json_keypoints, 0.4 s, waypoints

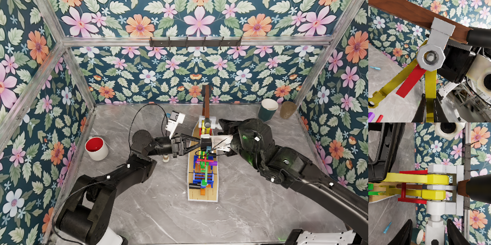R 319 -58 341, 84 38 -40, 43 -1 90, 45. L 289 16 304, 2 -99 12, -70 8 71, 11. Camera -107 72 900, 63 -1 -78, -1 -100 0
{"right": {"points": [218.8, -102.9, 388.8, 305.0, -57.4, 311.7, 333.3, -58.0, 370.4]}, "left": {"points": [286.8, 134.6, 289.1, 277.6, 16.7, 314.7, 299.5, 14.4, 292.7]}}

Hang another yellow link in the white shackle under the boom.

{"right": {"points": [230.5, -135.5, 386.2, 305.3, -62.7, 318.3, 332.4, -64.4, 378.9]}, "left": {"points": [287.4, 134.3, 289.4, 281.8, 16.0, 311.2, 295.9, 14.4, 297.1]}}
